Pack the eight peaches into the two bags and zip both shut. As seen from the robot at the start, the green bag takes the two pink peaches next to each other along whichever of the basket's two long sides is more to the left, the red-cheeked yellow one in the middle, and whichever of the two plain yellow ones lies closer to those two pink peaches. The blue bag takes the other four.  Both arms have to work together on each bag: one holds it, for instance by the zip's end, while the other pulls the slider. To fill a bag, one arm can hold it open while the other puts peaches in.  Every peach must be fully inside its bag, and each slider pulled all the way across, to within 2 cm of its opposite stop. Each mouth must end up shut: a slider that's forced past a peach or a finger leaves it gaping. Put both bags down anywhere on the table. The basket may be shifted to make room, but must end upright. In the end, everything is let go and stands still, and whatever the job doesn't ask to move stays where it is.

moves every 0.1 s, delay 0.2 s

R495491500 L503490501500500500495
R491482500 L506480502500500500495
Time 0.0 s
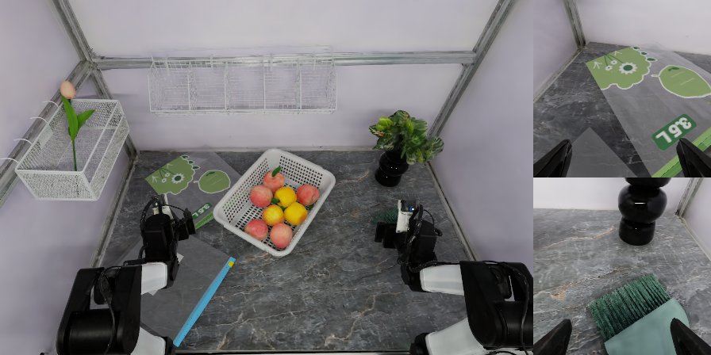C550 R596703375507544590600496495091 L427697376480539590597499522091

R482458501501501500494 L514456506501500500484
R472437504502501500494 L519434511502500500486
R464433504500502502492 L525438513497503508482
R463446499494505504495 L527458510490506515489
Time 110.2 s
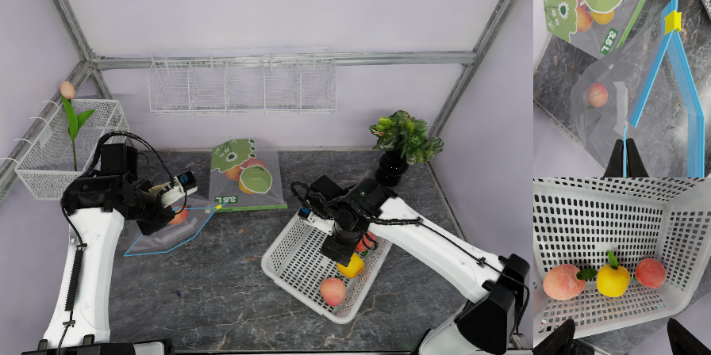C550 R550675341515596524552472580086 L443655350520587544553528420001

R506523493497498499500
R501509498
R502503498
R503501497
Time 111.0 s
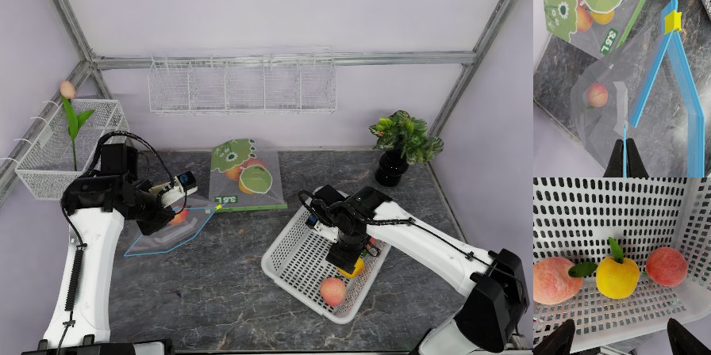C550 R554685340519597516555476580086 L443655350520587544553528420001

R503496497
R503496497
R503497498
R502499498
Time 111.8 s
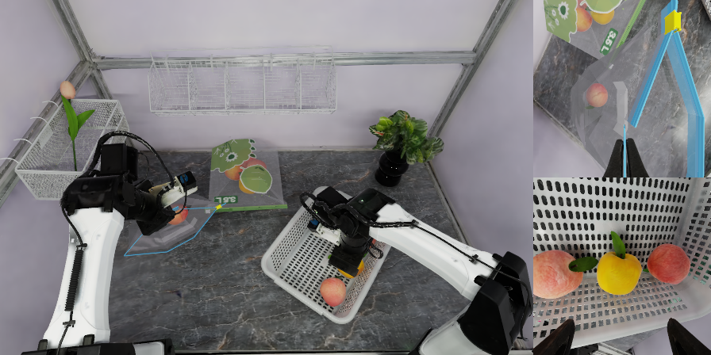C550 R555685338519597516553476582086 L443655350520587544553528420001

hold
hold
R500502502498506501500
R500504504497511502500
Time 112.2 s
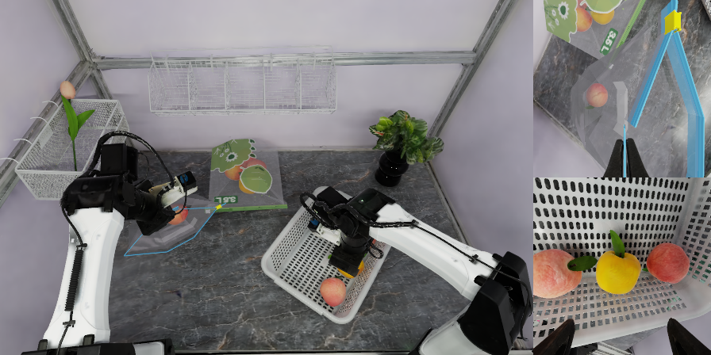C550 R556685338520597516552476582086 L443655350520587544553528420001

R499507507493521504500
R497509511491530506500
R495509512490536508500
R494510510490538508500
R495514505491532507500
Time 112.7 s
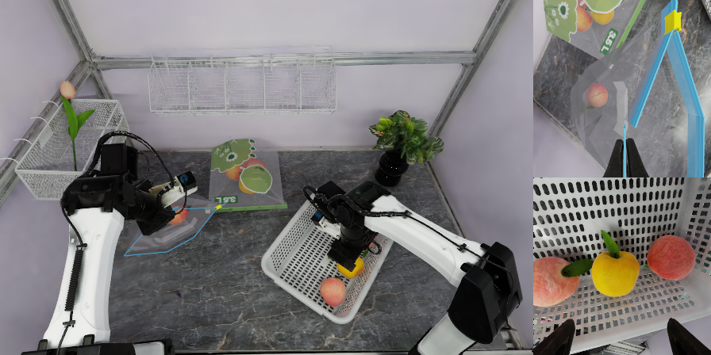C550 R557687341521598507567481572086 L443655350520587544553528420001

R495519502493525505500
R496525498495516504500
R497531497497510503500
R499537497497506503500
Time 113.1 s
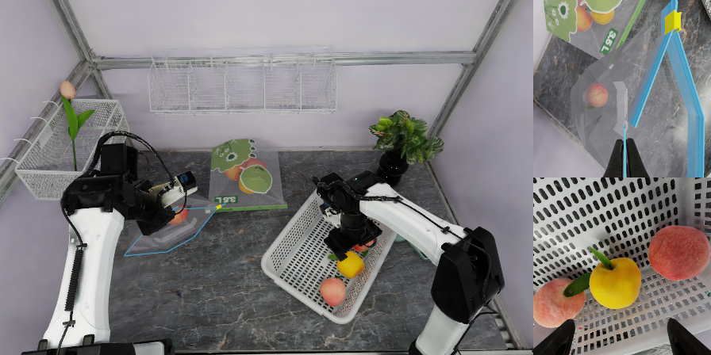C550 R557691344517598495586488550086 L443655350520587544553528420001

R499538500499504503500
R498535503500503503500
R497532504501503503500
R495525505501502503500
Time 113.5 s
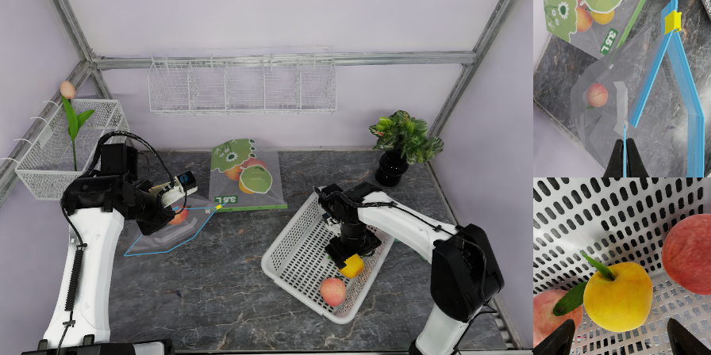C550 R559701341517598490588490547086 L443655350520587544553528420001

R495519505501502503500
R495512505501502503500
R496509503500502503500
R497507502499502502467
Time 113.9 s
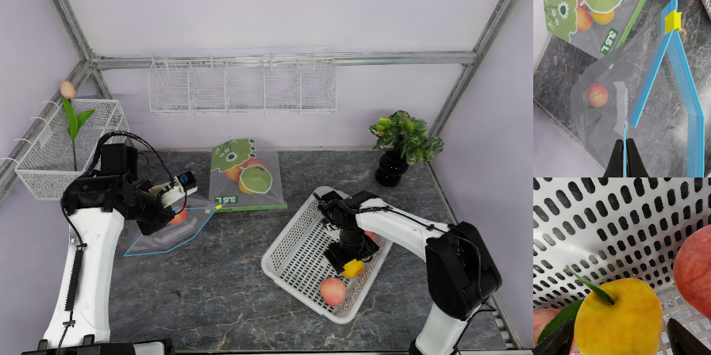C550 R559707341516598492588490546086 L443655350520587544553528420001

R497506501498502502467
R497506500498502502482
R497505500498502502486
R498505500498501501486
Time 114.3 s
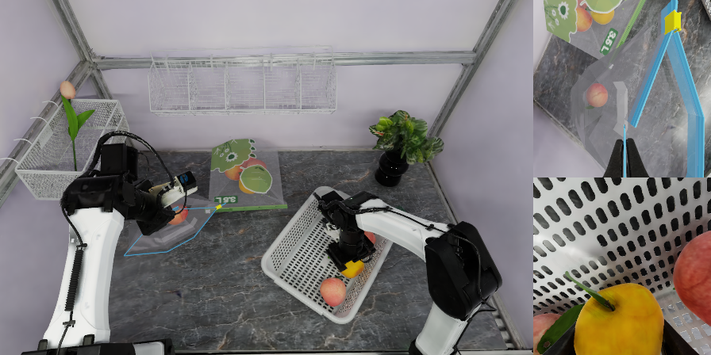C550 R559708342515599493588490546068 L443655350520587544553528420001

R498504500499501501486
R498494500
R497483500
R494461501
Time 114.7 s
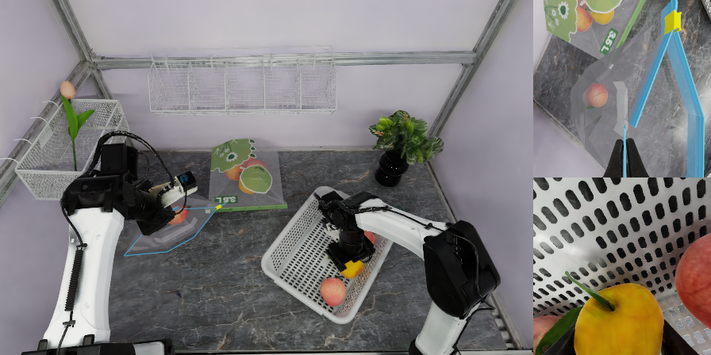C550 R559709342515599492589490545067 L443655350520587544553528420001

R493441503
R481433499505493501490
R473436491509487502490
R453448479518473503490
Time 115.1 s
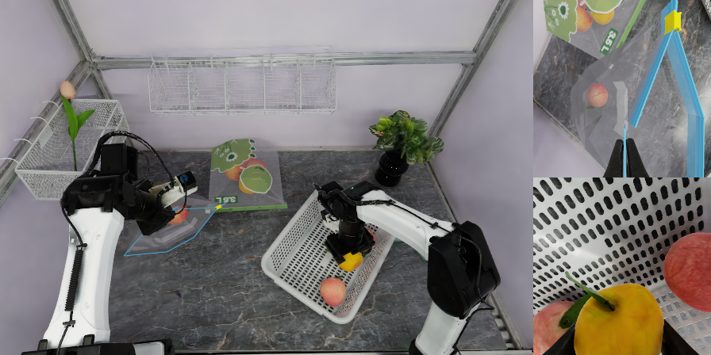C550 R556699345512599493589493544067 L443655350520587544553528420001

R438453477528463506490
R427455482536458509490
R423459489540458512490
R421462496542460512490
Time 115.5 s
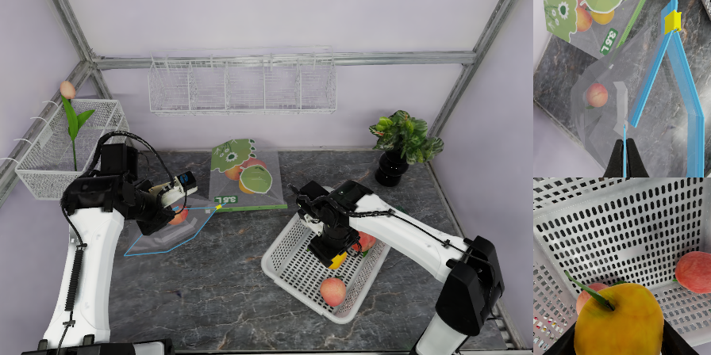C550 R539686338506599510574488566067 L443655350520587544553528420001

R417462500544462514490
R413457501545464516490
R410451501546465519490
R408444499547468522490
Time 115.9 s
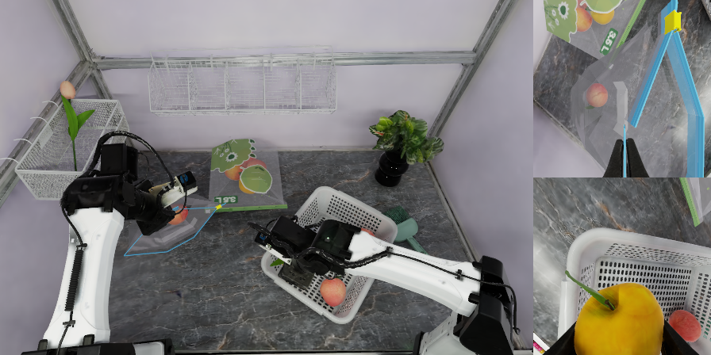C550 R515681330485590540541469586067 L443655350520587544553528420001

R406440498547470524490
R405439496545474526490
R404441494544477527490
R415445493538482526490
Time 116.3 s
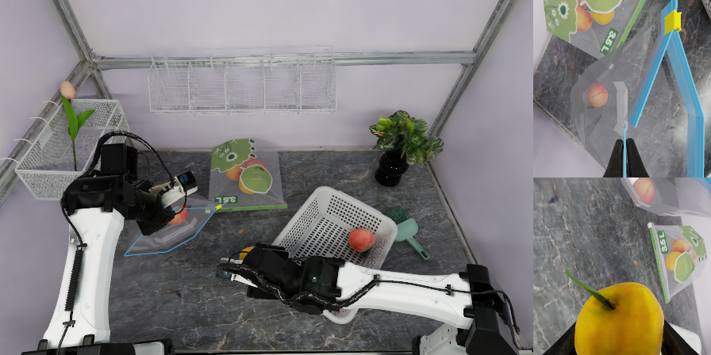C550 R489674326453567558516442580067 L443655350520587544553528420001

R426444491534486525490
R447444494526491523490
R461443495521494522490
R476444497514497519490
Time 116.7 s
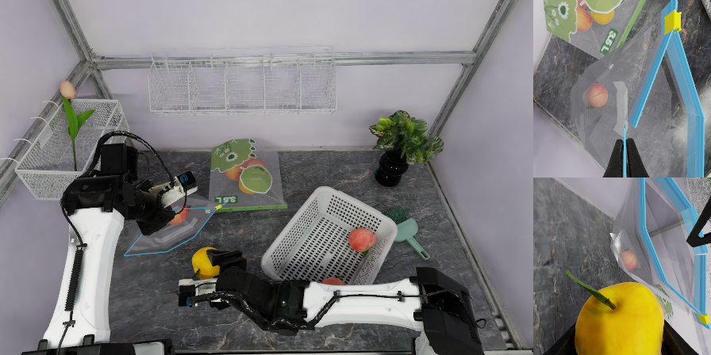C550 R465671324432540561510422562067 L443655350520587544553528420001

R485448497510499517490
R491456497507499514490
R493463496505500511490
R494467496504500510490
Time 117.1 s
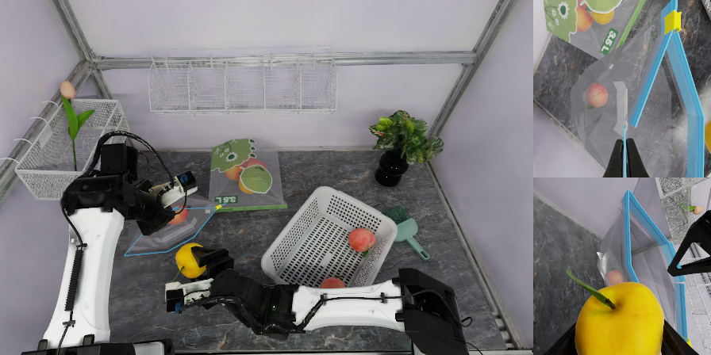C550 R458666324426527562514417554067 L443655350520587544553528420001

R495469496504500510490
R496471497503500509490
R498479498502501507490
R500485500501501504490
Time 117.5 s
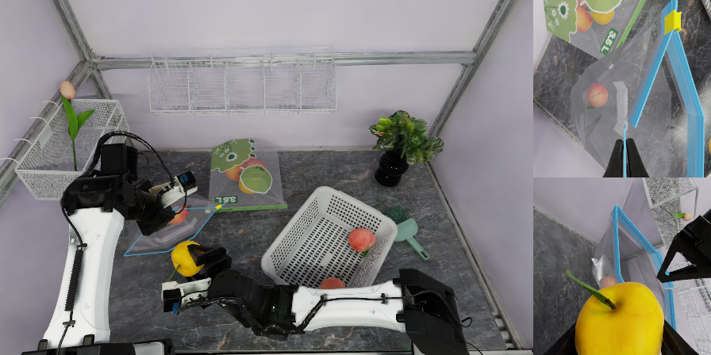C550 R457661323425523562517416552067 L443655350520587544553528420001

R501491501
R502496501
R502497500
R502497500
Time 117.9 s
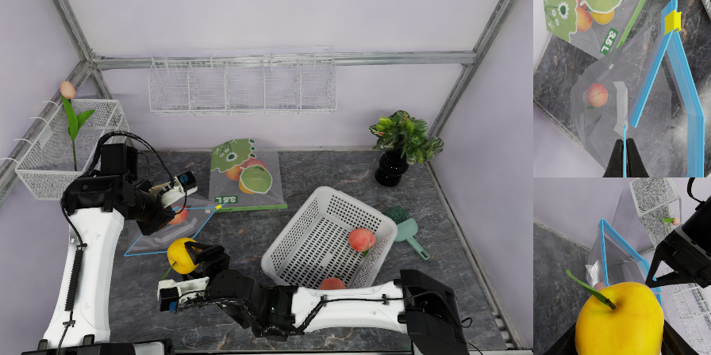C550 R456658323424518563521416550067 L443655350520587544553528420001

R502497500
R502498500
R502498500
R502498500
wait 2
R500504500
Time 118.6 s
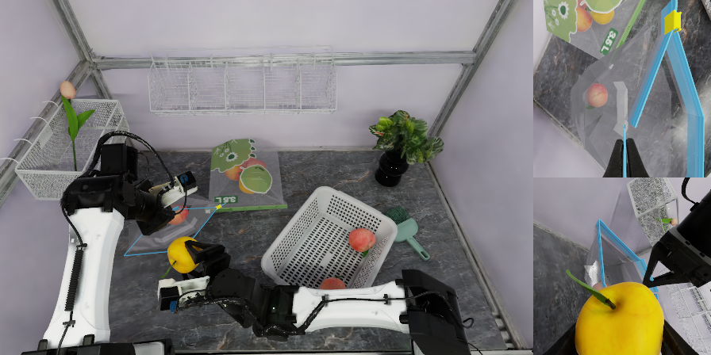C550 R456656323424517563522416550067 L443655350520587544553528420001

R500504500
R500504500
R500504500
R500503500
R500503500
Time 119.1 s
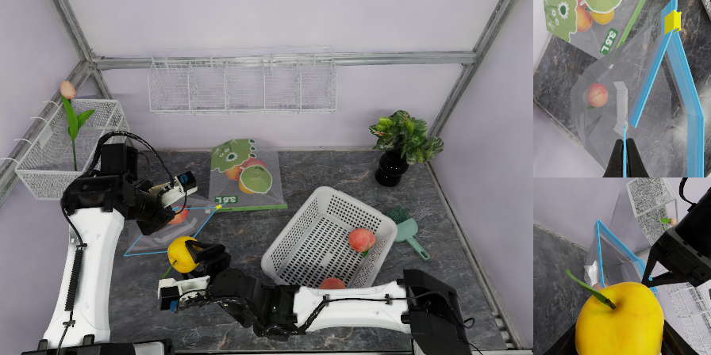C550 R457656323424518563522416550067 L443655350520587544553528420001

R500502500
R495500506
R490499512
R480496523
R470497533
R472518533499500497490
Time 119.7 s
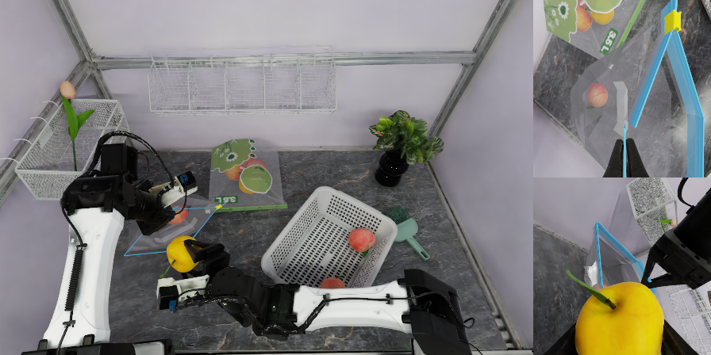C550 R456654323424517562523417550067 L443655350520587544553528420001

R478539525498499494490
R484551514498498493490
R486552510498498494490
R486548511497498494490
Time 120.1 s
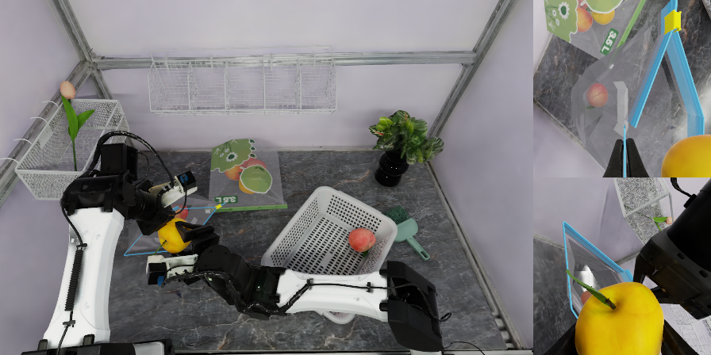C550 R450655333425517564524417550067 L443655350520587544553528420001

R487546516495499494490
R487544521493500492490
R486540523492500492490
R488536521492500491490
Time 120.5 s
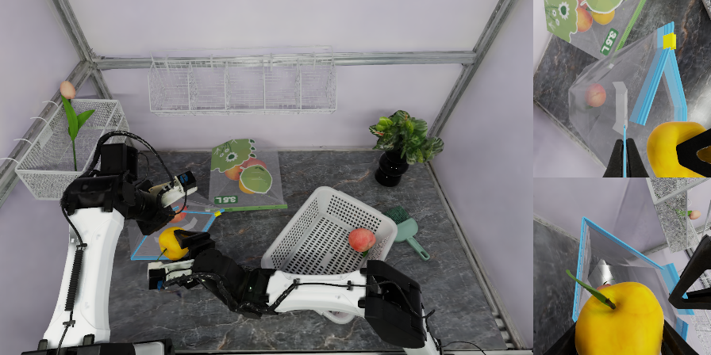C550 R446667335425524562517417553067 L443655350520587544553528420001

R490538518492499491490
R492537512492499491490
R494535509493499492490
R496531505495500494490
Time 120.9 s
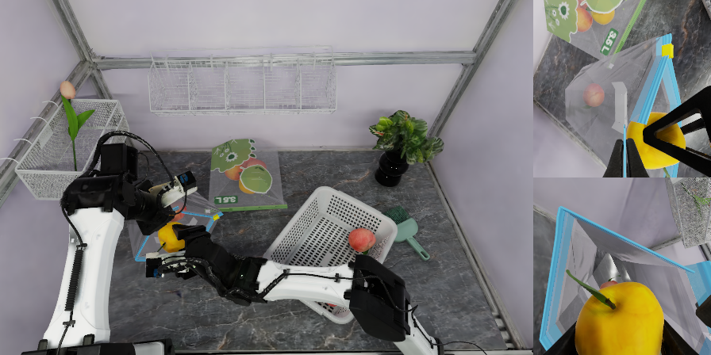C550 R443671341427530561514419557067 L443655350520587544553528420001

R497526504496500495490
R497523504497500496522
R497522504497500497522
R497521504497500497516
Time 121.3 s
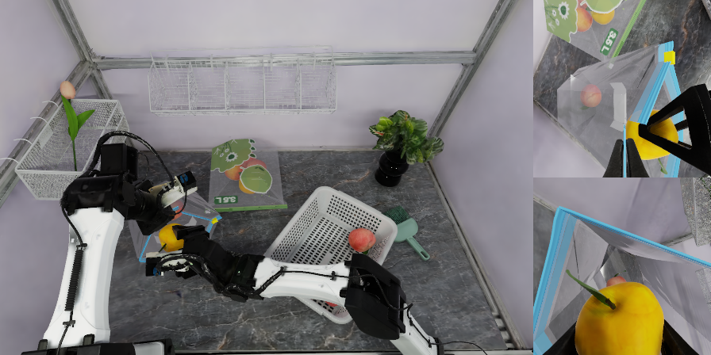C550 R443674342428535559510420560070 L443655350520587544553528420001

R497522504497500497500
R498520504498500497500
R500514503
R505503498 L500500500502500501499
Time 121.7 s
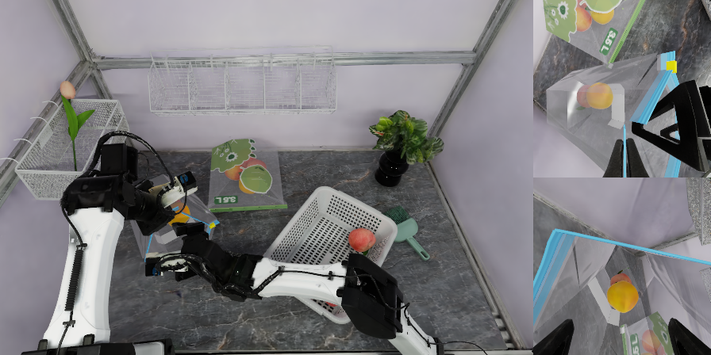C550 R442677342428537559509421561088 L443655350520587544553528420001

R510495494 L500500500504500502499
R521489485 L500500500506500504499
R531480476 L498497501508499505499
R540463468 L498495500507499505499
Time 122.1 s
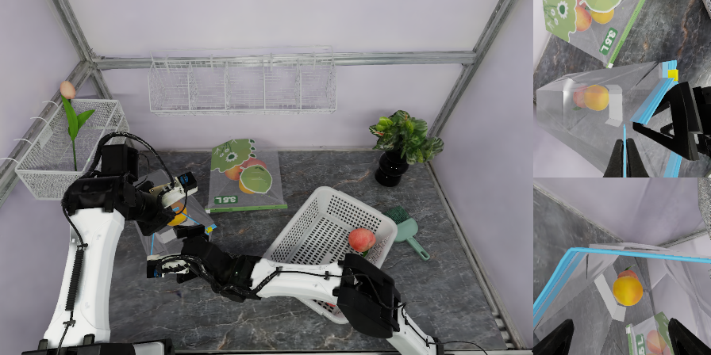C550 R443681342429539558507422562088 L443656350520587544553528420001

R542449464502501505500 L497494501506499504499
R549447462499502503500 L498496503504499502499
R557454465496504500500 L498498503503499502499
R573473479487508491500 L499498502503499501499
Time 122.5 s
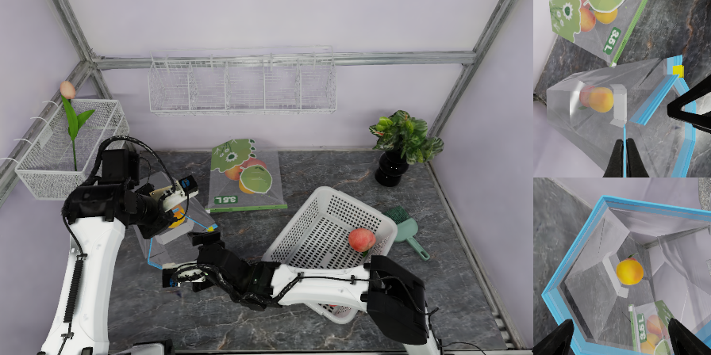C550 R454676335430542558505422563088 L443655349518586548552533421001

R586491489480512484500 L500498501
R595506495472516479500 L500498501
R602517497467518476500 L500498501
R604520496463520476500
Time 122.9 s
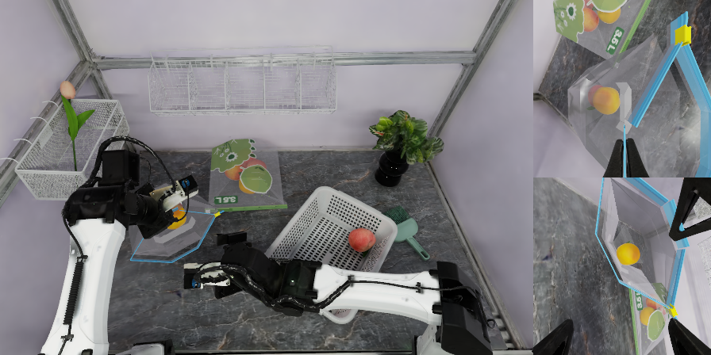C550 R473665328436552556506430572088 L442655350516585550552536422001

R604515491461521478500
R604511486459523480500
R604509483458524482500
R603509480457526484500
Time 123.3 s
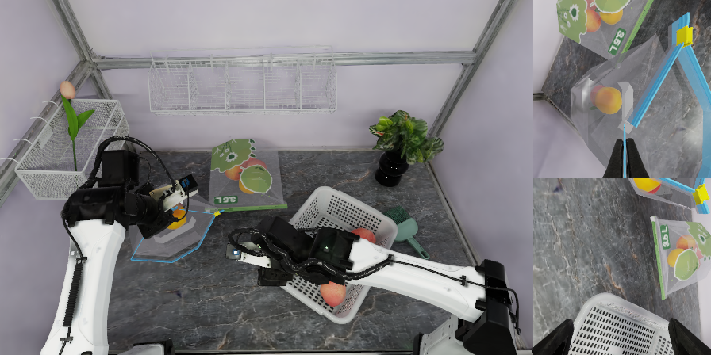C550 R502669332462581544512457589088 L442655350516585551552536423001

R601508476456527485500
R584513472462523488496
R566519469467517491500
R540527467477508494500
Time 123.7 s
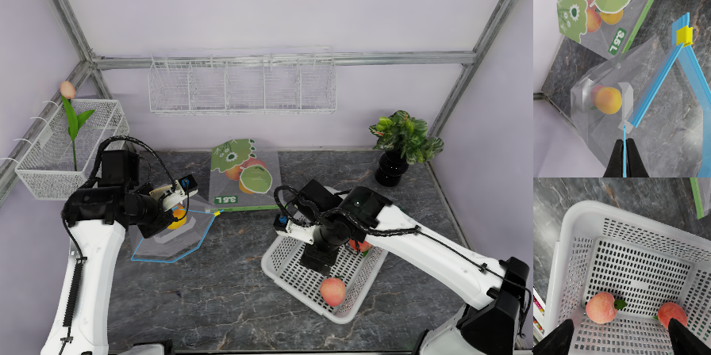C550 R532673335486598517538490592087 L442655350516585551553536423001

R522533468484501495500
R510524474491498498500
R504514483496498501500
R501504489499498502500
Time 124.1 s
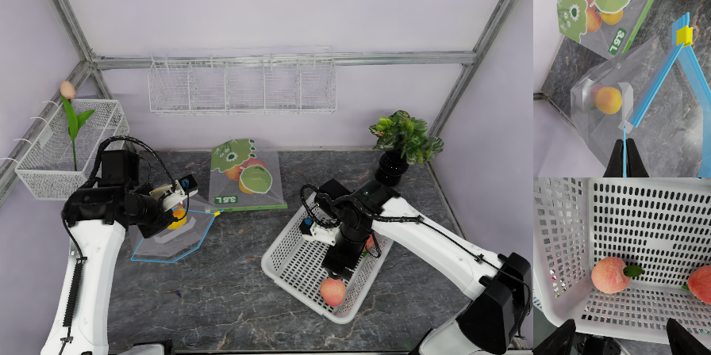C550 R545682329496600494550507586084 L442655350516585551553536423001

R501499490500498502500
R502497490
R503497489
R503497488
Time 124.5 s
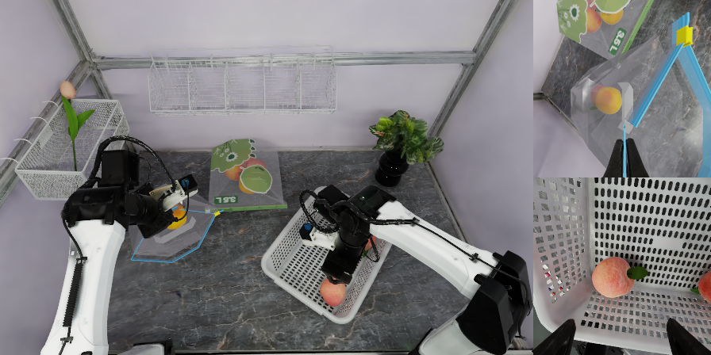C550 R545685329496600493551509586084 L442655350516585551553536423001

R504497488499497501500
R503497490
R502498492
R502500495
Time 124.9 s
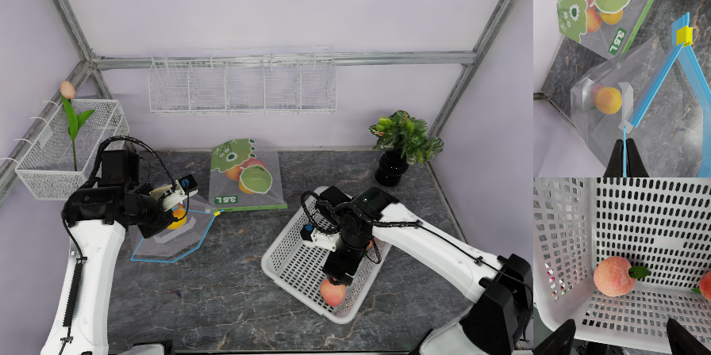C550 R546684327494600493550509586084 L442655350516585551553536423001

R502501496
R501501498
hold
hold
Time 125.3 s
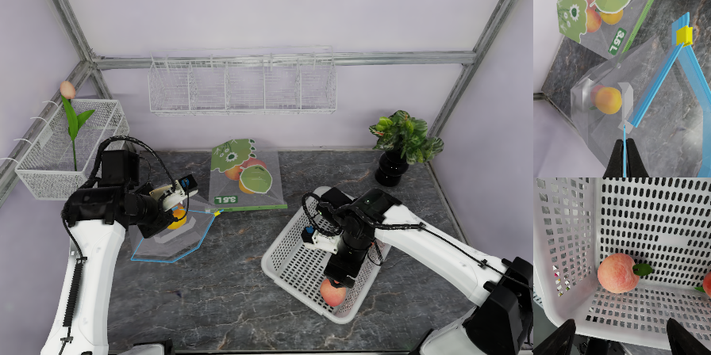C550 R546684326494600492549509586084 L442655350516585551553536423001

hold
hold
R501504502496498502500
R502508504491496504500
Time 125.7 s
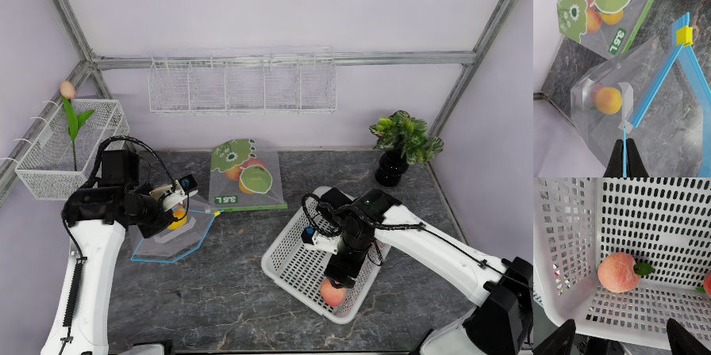C550 R546684326495600492549510587084 L442655350516585551553536423001

R504517507483493509500
R505525509475490512500
R501529505479490511500
R495528498486491509500
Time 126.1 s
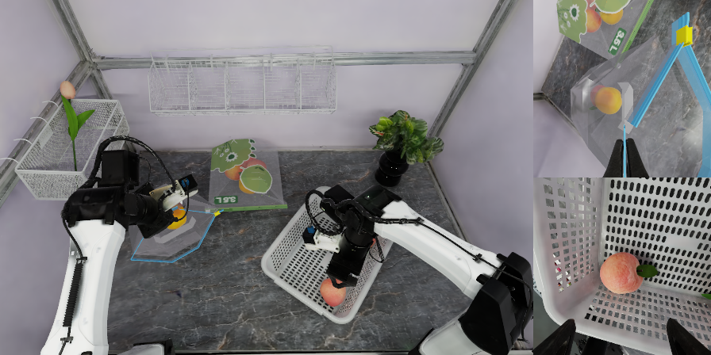C550 R547687327490598482545520587084 L442655350516585551553536423001

R490525492495494507500
R489528491497497505500
R489531492499499503500
R489531495500500503500
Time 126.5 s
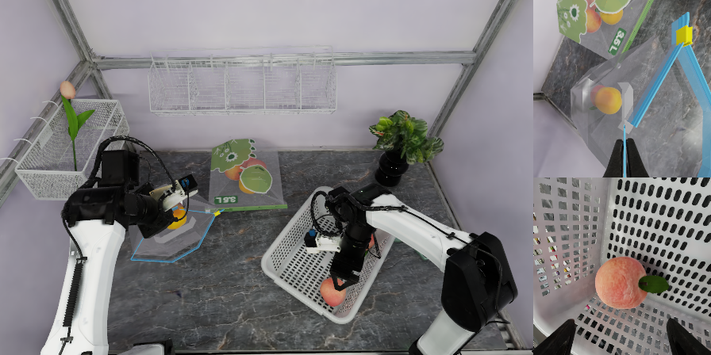C550 R548696326486593467537536586084 L442655350516585551553536423001

R489529497
R490527498
R491521500
R493517501
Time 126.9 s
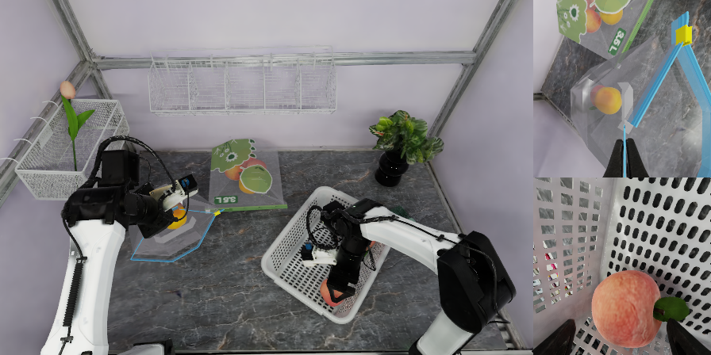C550 R546704322485593466534537586084 L442655350516585551553536423001

R494511502
R496508502
R497507501499502500464
R498506500498502499464
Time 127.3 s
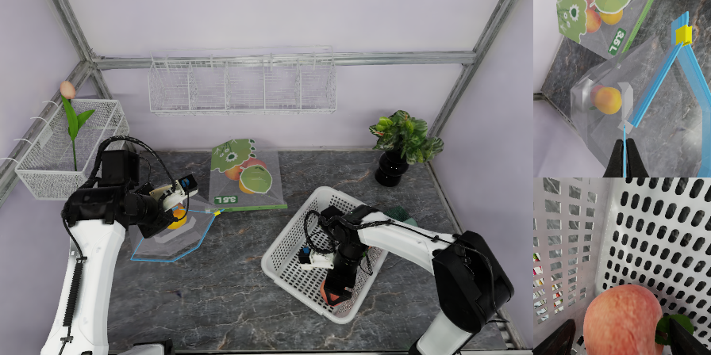C550 R545708322484593468533536587084 L442655350516585551553536423001

R499506499498502499481
R499505499498502499485
R499505499498502499485
R499504499498501499485
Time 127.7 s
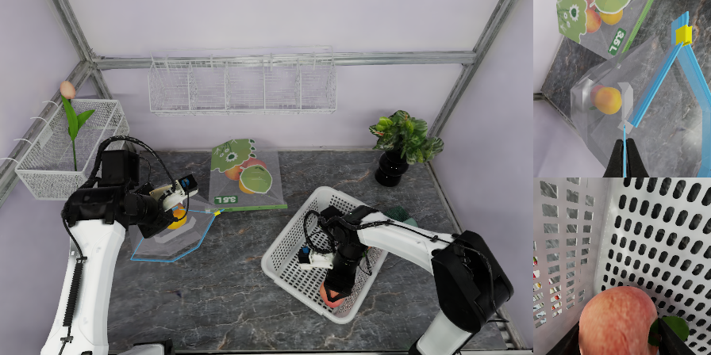C550 R545708322483593468534536587064 L442655350516585551553536423001

R500494501
R501485504
R503464509
R505445514
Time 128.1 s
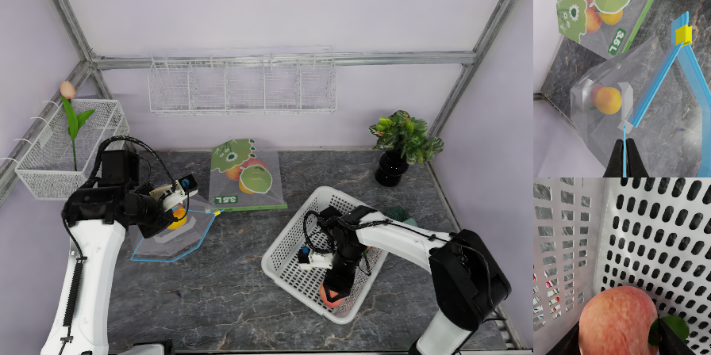C550 R544709322484593467535537586064 L442655350516585551553536423001

R501434515502499501490
R500433511502498500490
R482444501516488500490
R465454495530479501490
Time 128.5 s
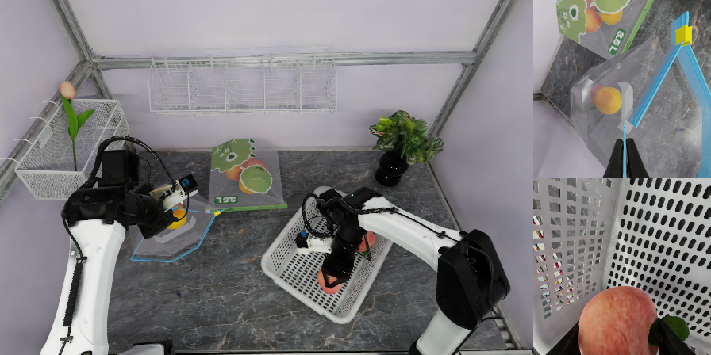C550 R542694328481593469535535587064 L442655350516585551553536423001

R446462491541474504490
R434461500549476509490
R428459514553482515490
R422458522555485520490
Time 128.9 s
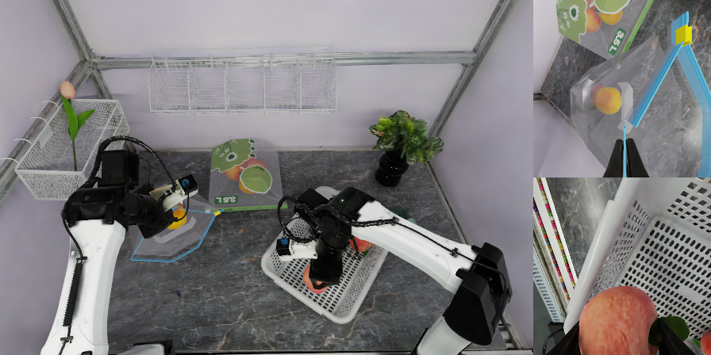C550 R529684322485598487511515598064 L442655350516585551553536423001

R418455524554488525490
R417452523553490529490
R416448523550493532490
R414442522549494536490
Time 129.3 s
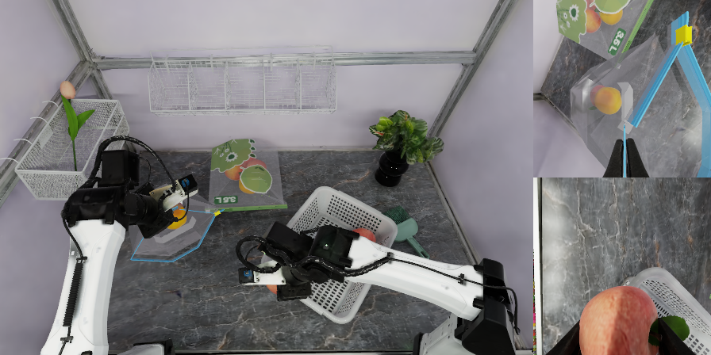C550 R505679319469592524487471595064 L442655350516585551553536423001

R411438521545497540490
R411439519541499542490
R420442516533501541490
R432440514528503540490
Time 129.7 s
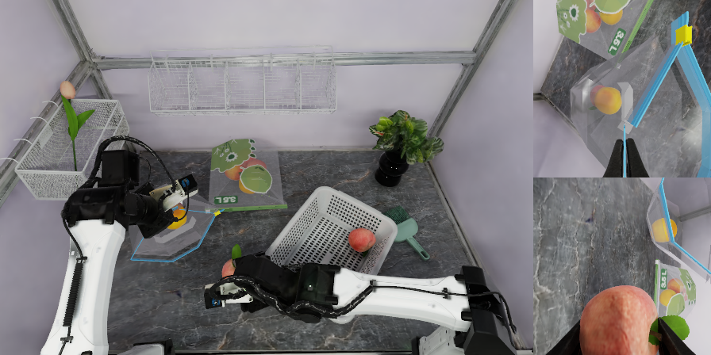C550 R480673319442564549489433574064 L442655350516585551553536423001

R452440513521504535490
R468442512516504529490
R483446511511505523490
R491450511508505518490
